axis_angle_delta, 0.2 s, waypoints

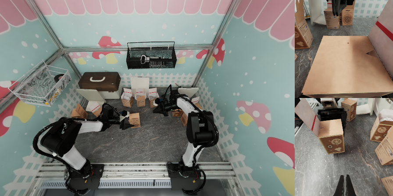R 348 -131 143, -2 86 -51, 100 1 -2, 2. L 301 38 86, 11 -94 -32, -99 -13 1, 70. Camera -55 -76 795, 63 0 -77, 0 -100 0

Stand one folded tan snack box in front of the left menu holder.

right position: 0.0 0.0 0.0; rotation: -0.79 -0.16 0.59 0.1
left position: -0.4 4.4 -0.3; rotation: 0.05 0.06 1.00 10.5; gripper: 6.3
